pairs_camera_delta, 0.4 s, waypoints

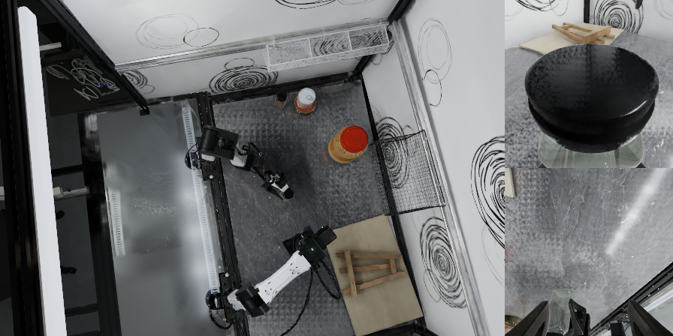R 171 272 1342, -13 -3 99, -86 51 -10, 69. L 137 109 1461, 66 73 19, -71 69 -15, 43. Camera 1537, 0 -16 -99

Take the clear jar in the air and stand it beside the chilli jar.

R: position x=+1 y=+1 z=-1 rotation rx=-0.4 ry=+0.3 rz=-0.4 grip=+1 | L: position x=+9 y=-118 z=+23 rotation rx=+0.4 ry=-0.1 rz=-13.9 grip=-43
